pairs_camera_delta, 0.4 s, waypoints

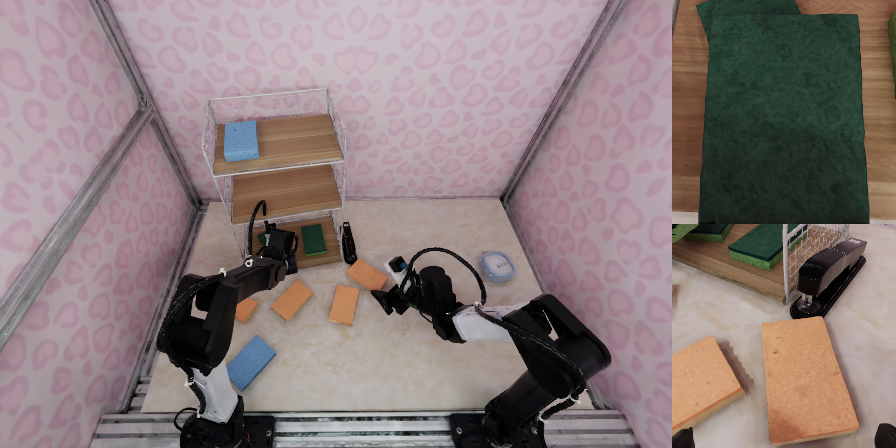R 139 168 921, -62 -18 76, 72 -52 46, 87. L -171 115 992, -12 2 99, 97 -19 12, 55. Camera 894, -1 -64 -77

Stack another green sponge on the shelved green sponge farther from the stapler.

R: position x=+17 y=-1 z=+22 rotation rx=+3.4 ry=-5.4 rz=-2.9 grip=+1 | L: position x=-13 y=-23 z=+13 rotation rx=+4.4 ry=-7.7 rz=-5.2 grip=-41
